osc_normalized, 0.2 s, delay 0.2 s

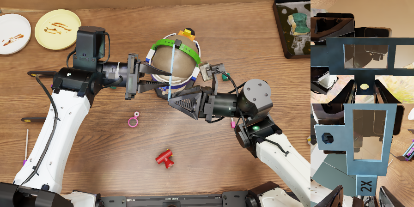R 254 -3 283, 15 99 0, 56 -8 -82, 38. L 288 18 334, -9 -99 -13, 83 -15 54, 20. Camera 36 34 888, 33 1 -94, -3 -100 -3

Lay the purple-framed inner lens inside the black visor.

[-0.003, -0.002, 0.003, -0.009, 0.002, 0.009, 0.18, 0.000, 0.000, 0.000, 0.000, 0.000, 0.000, 0.73]
